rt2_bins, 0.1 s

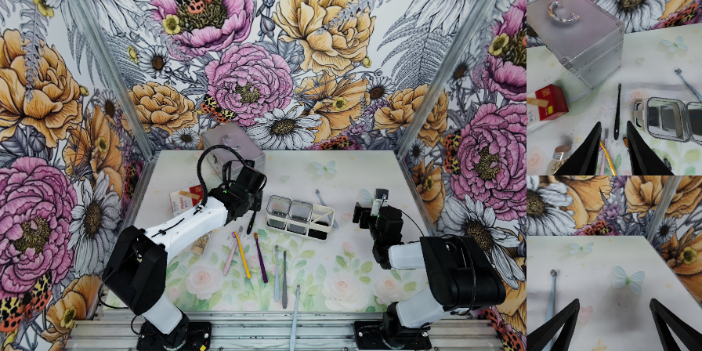R 381 -327 99, 92 -15 -36, -14 -99 7, 93. L 380 102 173, 69 -9 -72, -16 -99 -3, 34. Camera -140 55 883, 65 0 -76, 0 -100 0

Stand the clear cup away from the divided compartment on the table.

0 128 128 128 128 128 128 0 128 122 129 127 132 126 167
